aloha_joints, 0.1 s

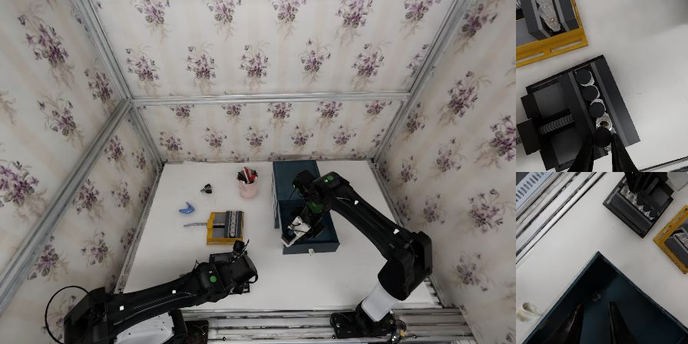R joints 29 97 91 -84 -23 -102, 225 -96 191, -18 35 -92, 76 65 9, 24. L joints -64 67 38 -41 -20 -40, 159 112 82, 47 -13 -87, -34 -94 -4, 15. Camera -114 34 904, 66 -2 -75, -5 -100 -2
[-1.119, 1.167, 0.672, -0.711, -0.358, -0.698, 0.17, 0.503, 1.701, 1.590, -1.469, -0.398, -1.774, 0.28]

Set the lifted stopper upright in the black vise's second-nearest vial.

[-1.122, 1.166, 0.672, -0.708, -0.354, -0.691, 0.00, 0.502, 1.705, 1.595, -1.481, -0.399, -1.776, 0.29]
